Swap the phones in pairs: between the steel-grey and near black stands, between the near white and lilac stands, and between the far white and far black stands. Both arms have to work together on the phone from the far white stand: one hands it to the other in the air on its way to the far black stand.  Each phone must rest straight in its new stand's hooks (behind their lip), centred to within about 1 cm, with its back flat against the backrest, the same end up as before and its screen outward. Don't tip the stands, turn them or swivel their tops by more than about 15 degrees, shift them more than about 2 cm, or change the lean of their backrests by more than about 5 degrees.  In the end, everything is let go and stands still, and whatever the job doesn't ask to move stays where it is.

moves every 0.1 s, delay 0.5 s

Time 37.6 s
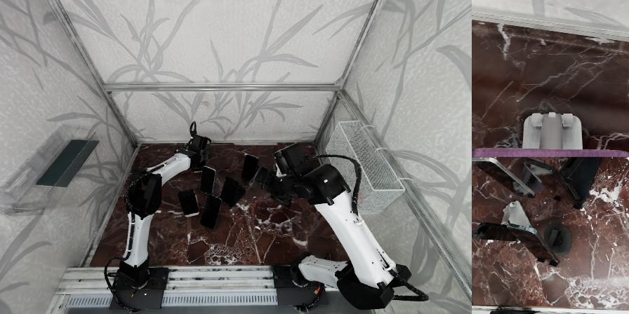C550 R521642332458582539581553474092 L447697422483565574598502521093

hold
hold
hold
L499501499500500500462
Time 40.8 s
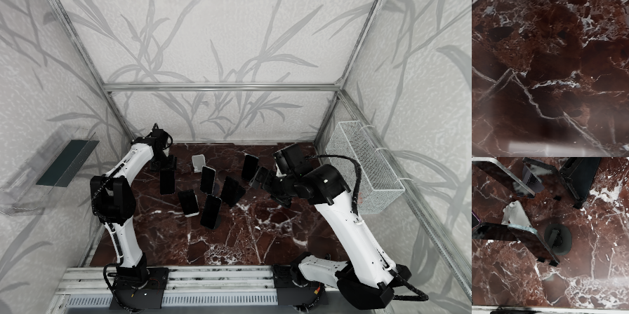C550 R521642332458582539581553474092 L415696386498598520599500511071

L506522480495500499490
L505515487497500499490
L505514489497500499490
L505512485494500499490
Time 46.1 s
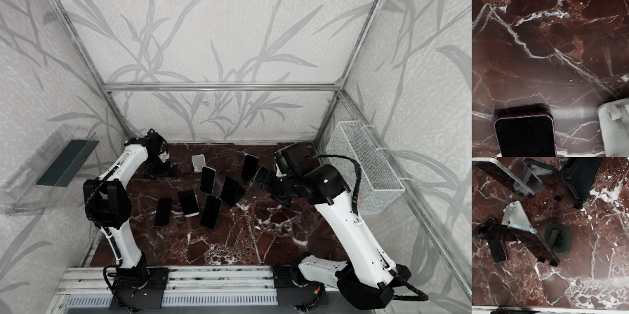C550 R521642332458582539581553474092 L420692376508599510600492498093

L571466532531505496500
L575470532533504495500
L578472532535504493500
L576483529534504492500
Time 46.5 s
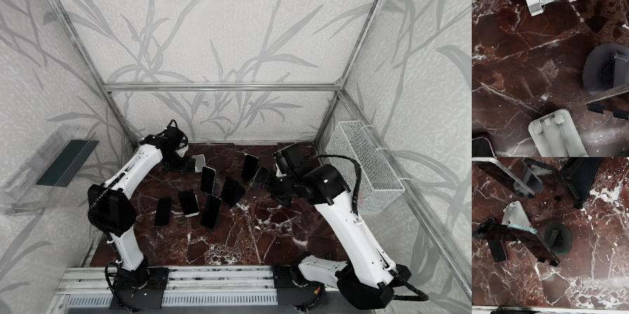C550 R521642332458582539581553474092 L444681379513595527598491483093

L573497524532504492500
L560510519527502493500
L552515516524502493500
L540516516520500494500
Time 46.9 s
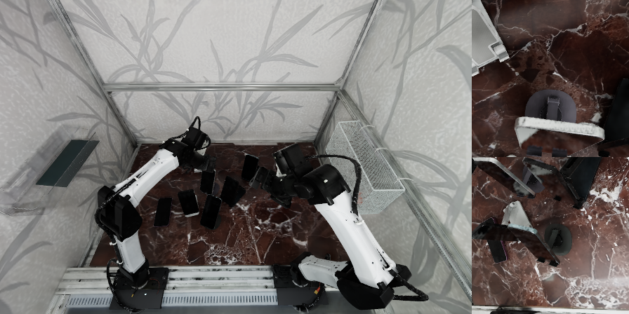C550 R521642332458582539581553474092 L468673382520586547595494470093

L532515514517500494500
L524512512513500495500
L519512508510500497500
L514507509509500498500
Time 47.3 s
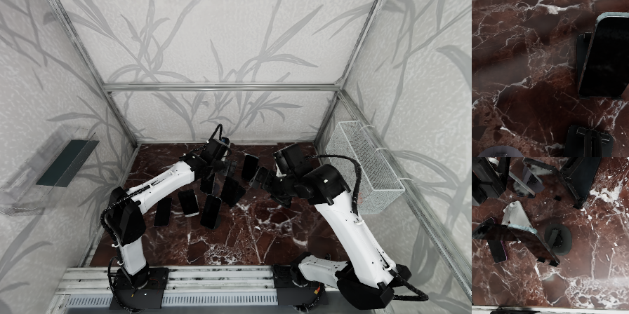C550 R521642332458582539581553474092 L490675382530572563592497460093

L510504509508499498500
L505503510507499499500
L504503511506498499500
L503503510505498499500
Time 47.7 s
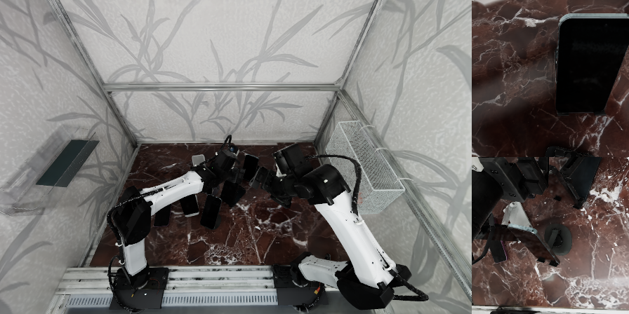C550 R521642332458582539581553474092 L498682382533565568591498458093

L503503510505498499500
L503503508505499499500
L503501506504499499500
L503497505503500499500
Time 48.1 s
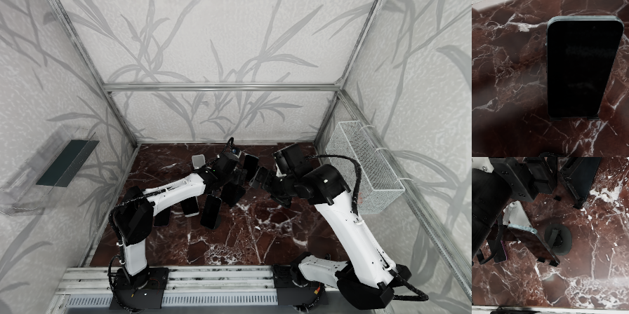C550 R521642332458582539581553474092 L500682382535563570590498457093

L503494503
L502495502
L501496501
L501497500
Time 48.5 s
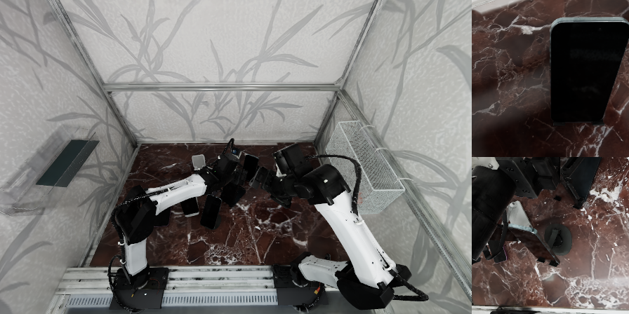C550 R521642332458582539581553474092 L500684383534561572591500458093

L501497500
L501498500
L501498500
L501498500
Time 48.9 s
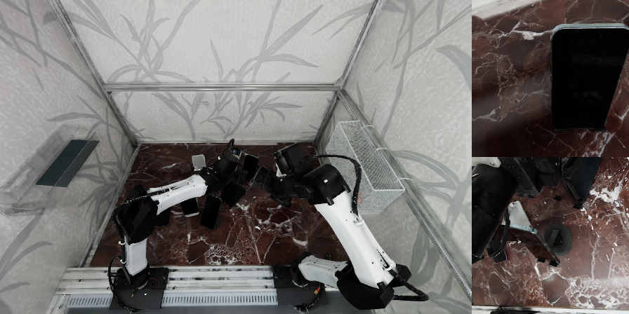C550 R521642332458582539581553474092 L501684384534560573591500458093

L501498500
L501498500
hold
hold
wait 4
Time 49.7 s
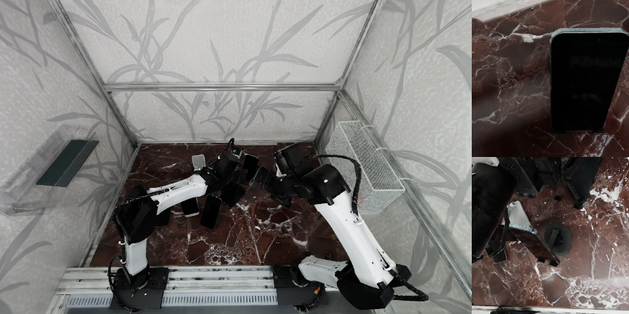C550 R521642332458582539581553474092 L501683384534559573591500458093

L505503504498500502500
L510505510497501503500
L518505518496500504500
L521507522495500505500
L526510527497500504500
L529513530498499502500
L526522525500499500500
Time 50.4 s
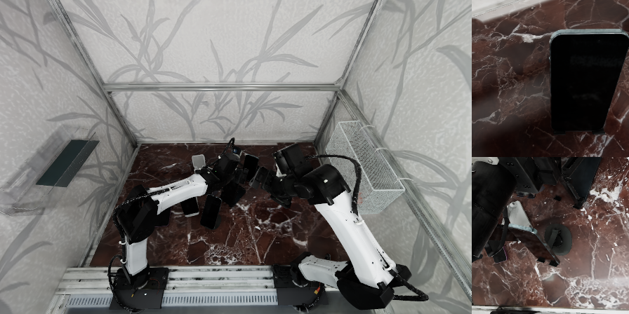C550 R521642332458582539581553474092 L502683385534559573591500458093

L523528521502499498500
L512532513
L509527512501499498500
L507516513501500498500
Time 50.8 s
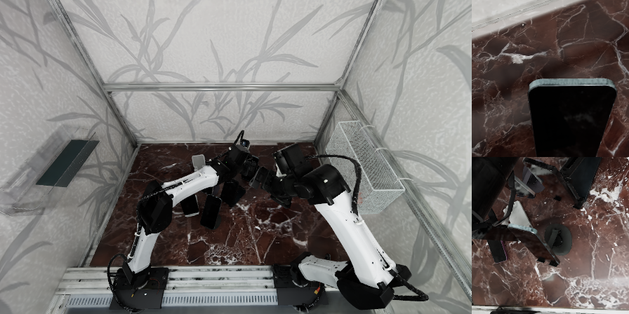C550 R521642332458582539581553474092 L511682395533560573591501458093

L506509514500500499500
L506503514
L505503511501500499500
L500505508
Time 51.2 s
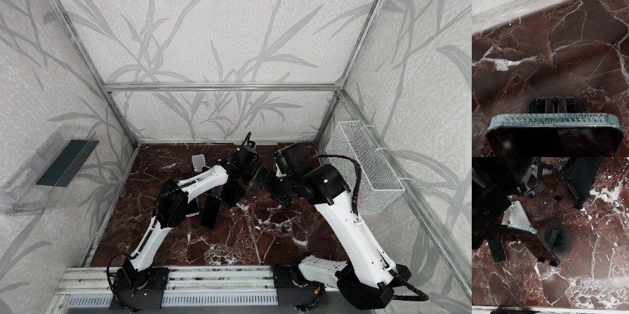C550 R521642332458582539581553474092 L517691400533561572591501458093

L498507507500499500500
L497506506
L497504505
L497502505
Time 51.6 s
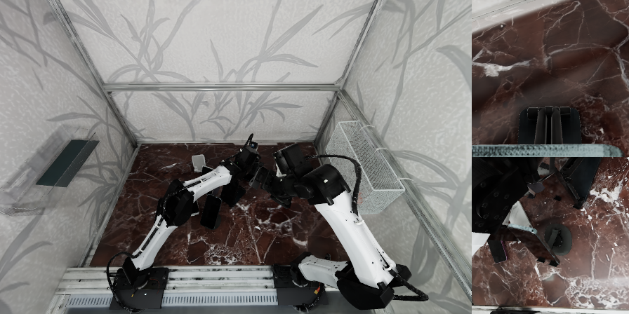C550 R521642332458582539581553474092 L521695404534560572591500458093

L497502505
L496503505
L496504504
L496504504
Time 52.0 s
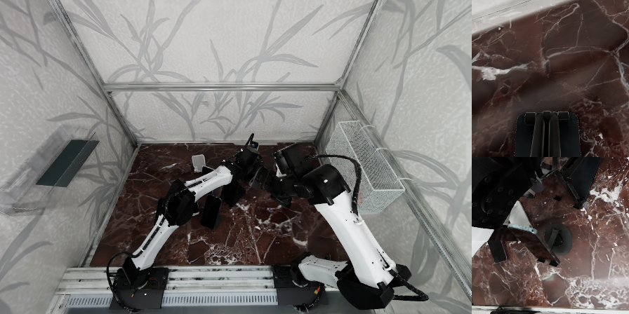C550 R521642332458582539581553474092 L522696404534560572591500458093

L498503503
hold
hold
L501498500
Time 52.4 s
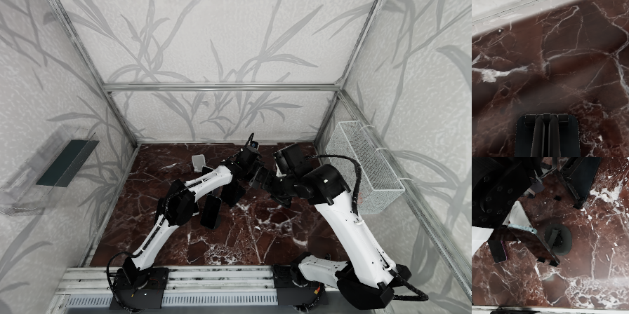C550 R521642332458582539581553474092 L522696405534560573591500458093

L501497499
L501497500
L501498500
L501498500
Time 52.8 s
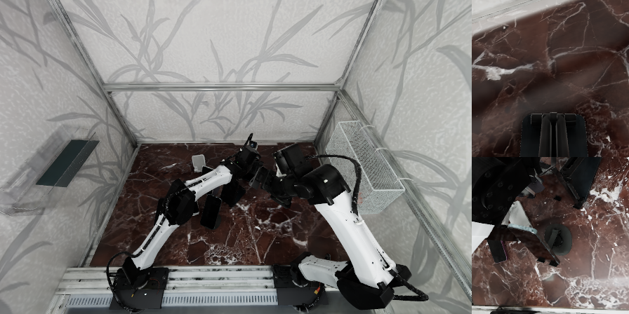C550 R521642332458582539581553474092 L520697406533560573591500459093

L501498500
L501498500
L501498500
L501498500
L501498500
L501498500
L501498500
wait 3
L501499499500500500462
L501499499500500500462
L500499499500500500480
L499500500500500500486
L499500500500500500486
L500500500500500500486
L502483503504500498490
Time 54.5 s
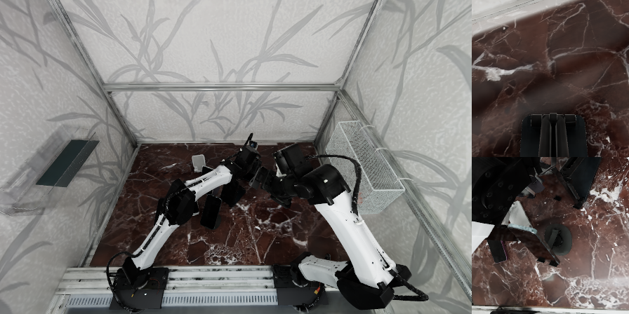C550 R521642332458582539581553474092 L521697406533560573591500459074

L504466506507499495490
L504457507509499494490
L503450508512499493490
L501445506513499493490
L499438504514498493490
L495426502514499492490
L491415500514500490490
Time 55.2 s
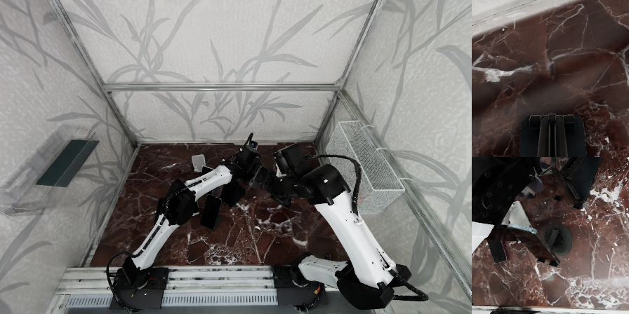C550 R521642332458582539581553474093 L521696406534560573591500458071

L471411502513499490490
L453413505512498491490
L432430511509497493490
L419445518507496494490
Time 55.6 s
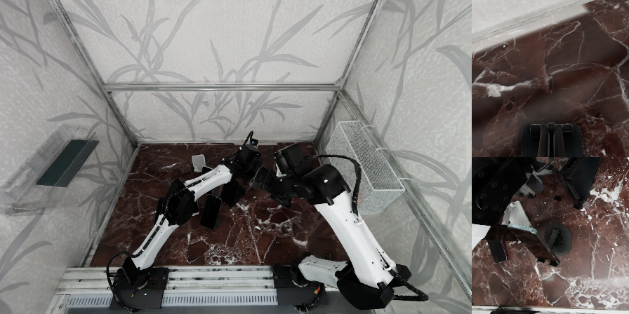C550 R521642332458582539581553474093 L522693407535556575590501457071

L414464518504495496490
L417478514501496497490
L423487507499498498490
L425490503499498498490
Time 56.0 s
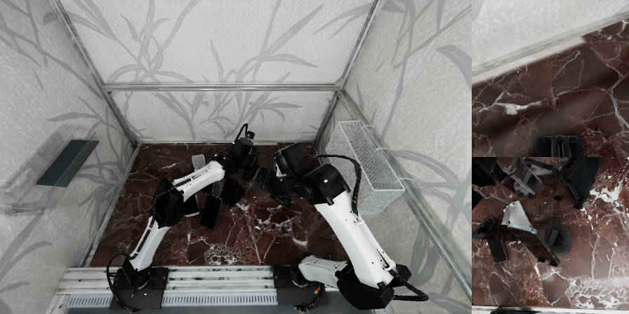C550 R521642332458582539581553474093 L515675406538549579590500457071

L425492498498497498490
L423494495498496499490
L427501484498492499490
L430509474497489500490
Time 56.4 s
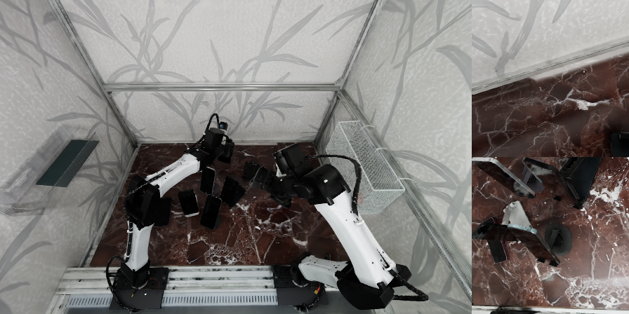C550 R521642332458582539581553474093 L485671413530551581594499466071

L451518464497490501490
L469520463498490501490
L489518467499494500490
L498514473499496500490
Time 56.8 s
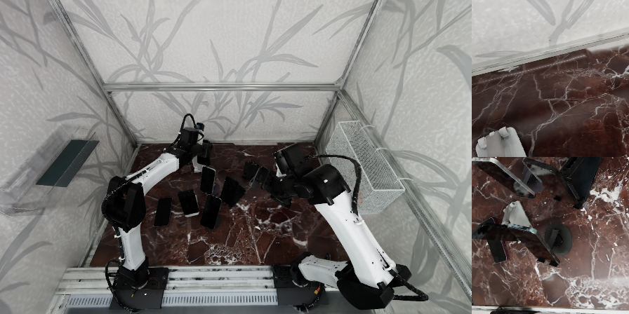C550 R521642332458582539581553474093 L458676414523558578596498473071

L501501485502497499490
L500490495505497498490
L498483500506497498490
L497481502507497498490
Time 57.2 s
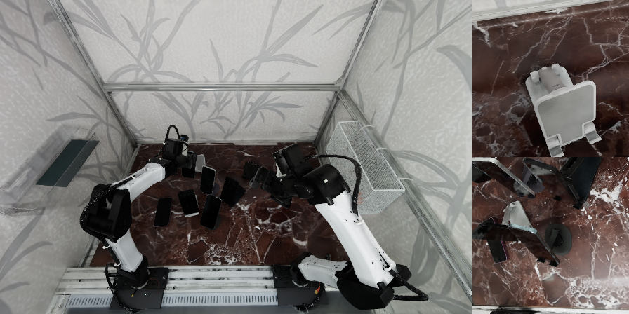C550 R521642332458582539581553474093 L441688402513567573599500483071

L497483501506497498490
L497484500505497498490
L497487500504498499490
L498492500503499499490
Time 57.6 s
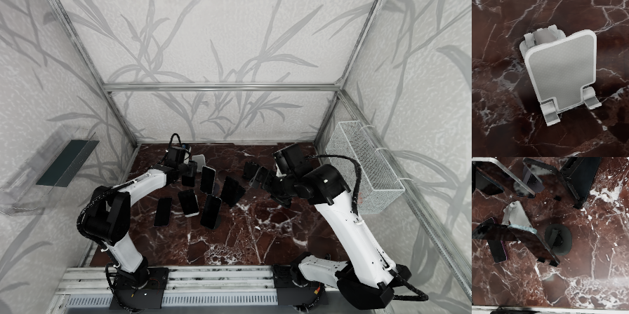C550 R521642332458582539581553474093 L442695396512570570599500483071

hold
L499503499
L500503500
hold
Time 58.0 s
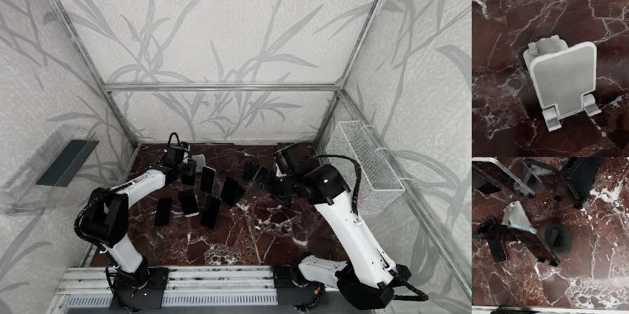C550 R521642332458582539581553474093 L441691396512568573599500485071

hold
L496496508498496501490
L491491515496491501490
L490480530497485501490
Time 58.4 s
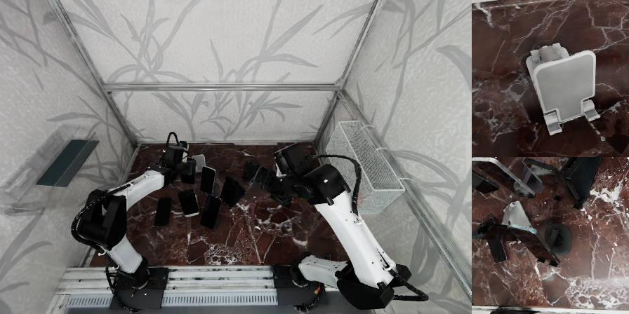C550 R521642332458582539581553474093 L441690396511566574599499485071

L490476541499480501490
L500487547500477501490
L509501548501476502490
L516521542501480502490
L520534535501485501490
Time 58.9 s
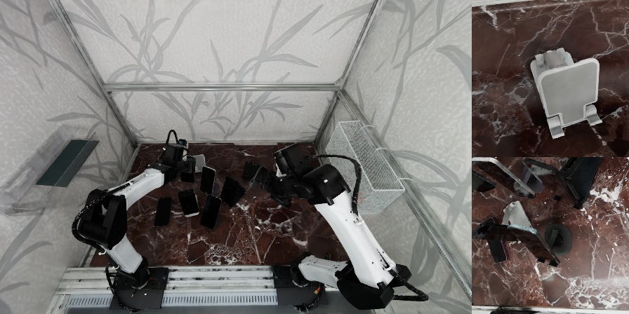C550 R521642332458582539581553474093 L441686399509566575599499489071

L510542520499491501490
L504540513498495501490
L499530507498498501490
L498527503498498501490
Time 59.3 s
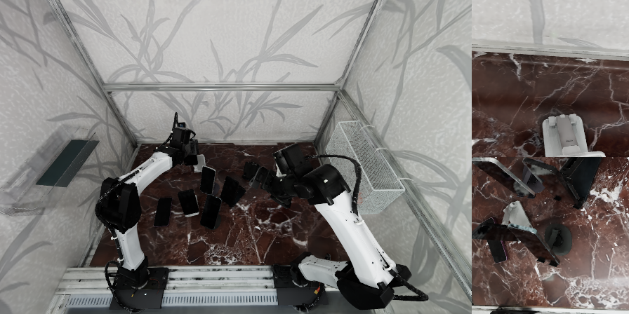C550 R521642332458582539581553474093 L442677417494560580599497510071

L497528501496499501490
L496531500495498502490
L496530501494499502490
L496529501495499502490
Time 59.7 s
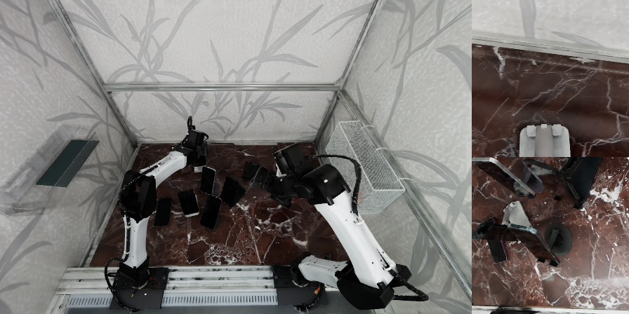C550 R521642332458582539581553474093 L448688422489561579599498516071

L495526501495499502490
L495524502495499502490
L495522501496499502490
L495521501496499502490
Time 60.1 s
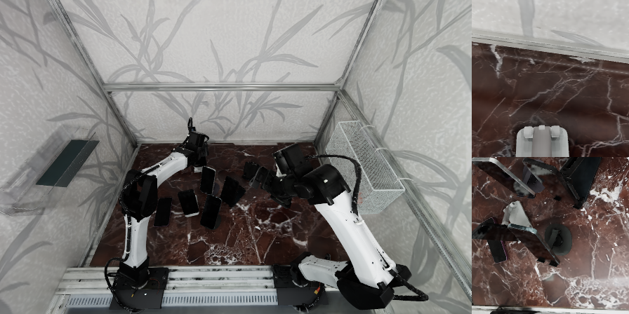C550 R521642332458582539581553474093 L449690423489561579599497517071

L495518501496499501490
L495518501496499501490
L495518501496499502490
L496518501496499502490
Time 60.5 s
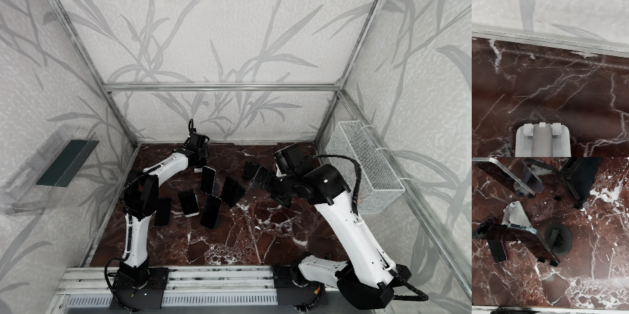C550 R521642332458582539581553474093 L449692423488562578599498517071

L497516500497499501490
L498509500
hold
hold
hold
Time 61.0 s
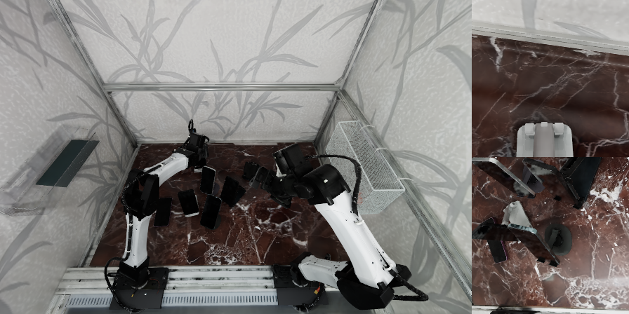C550 R521642332458582539581553474093 L448694423488562577598498517071

hold
hold
hold
hold
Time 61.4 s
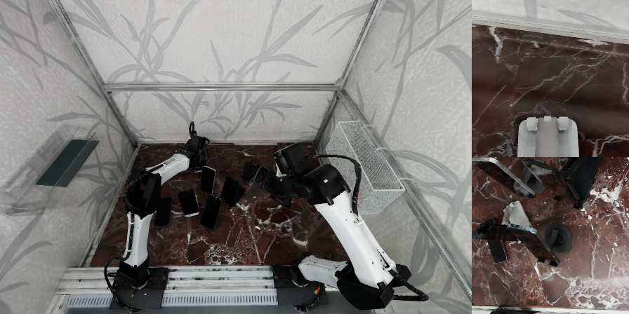C550 R521642332458582539581553474093 L448698423487564576598499518071

hold
L499499500500500501524
L499499500500500501524
L499499500500500501517
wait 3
L500494490499500500500
L500489481498499501500
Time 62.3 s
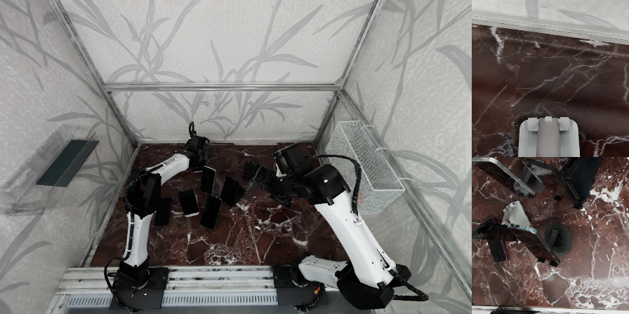C550 R521642332458582539581553474093 L447698423486564576598499518093

L501481470494500500500
L501474462490502500500
L496467462486503498500
L491468463481504497500
L482473459477505495500
L472479452473506494500
L460494437470506495500
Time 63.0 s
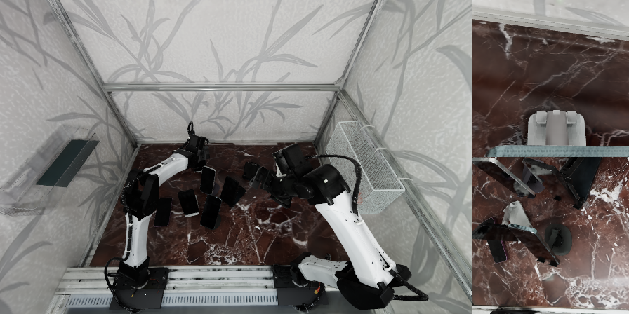C550 R521642332458582539581553474093 L446695420485565574598501520093

L459504427469508495500
L461514419468509494500
L463522416467510494500
L466528416466510494500
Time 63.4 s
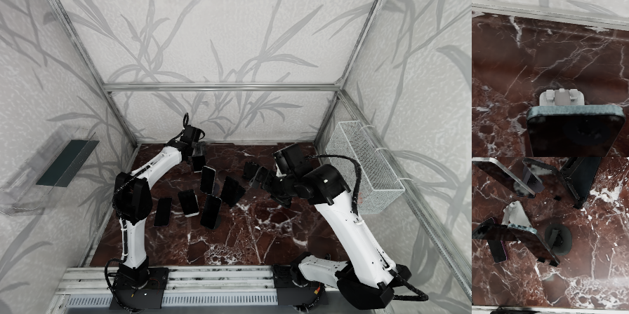C550 R521642332458582539581553474093 L443683413488574566598500517093

L468531417467510494500
L477534415468509494500
L483534413469508494500
L494531420472507495500
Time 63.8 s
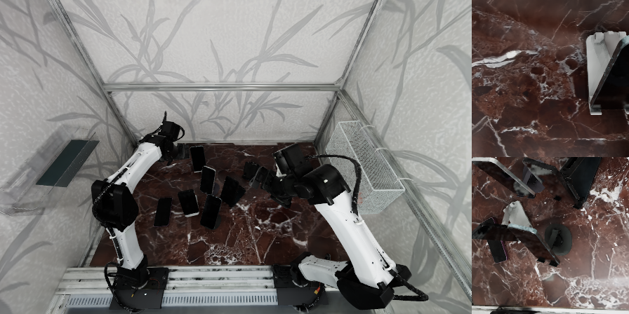C550 R521642332458582539581553474093 L427680396493588548599499516093

L500528429476506496500
L505523444481505497500
L507519454485504497500
L507512467489502497500
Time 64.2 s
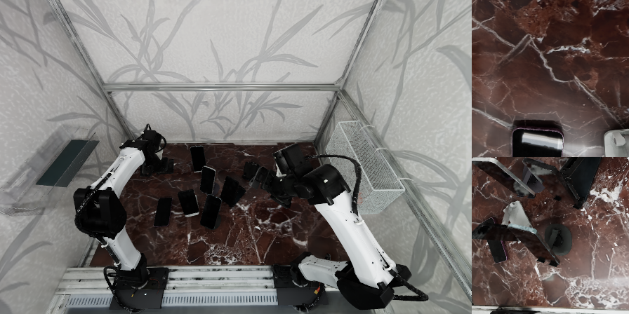C550 R521642332458582539581553474093 L413687376496597522599501513093

L507507475491502497500
L507504480493501497500
L507503481493501497500
L507503481493501496500
